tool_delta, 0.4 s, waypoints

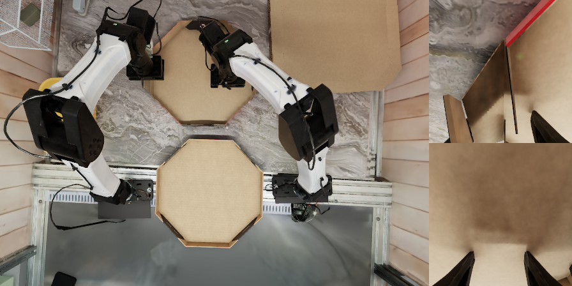R 39 724 219, 0 100 -2, 100 0 2, 59. L -217 717 240, -4 100 -2, 100 4 2, 61. Camera 739, 0 100 2, 100 0 0

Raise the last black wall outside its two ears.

R500496512500501499501 L501519483497501501495
